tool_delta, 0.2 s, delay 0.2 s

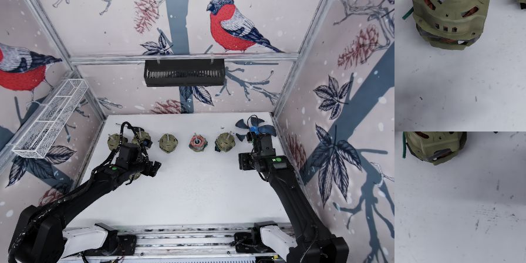R 212 691 412, -7 82 57, 99 1 11, 64. L -226 745 438, 29 72 63, 91 -1 -42, 91. Camera 880, -1 77 64, 100 1 0

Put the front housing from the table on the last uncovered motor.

R500504503498500500501 L459459488501497500502
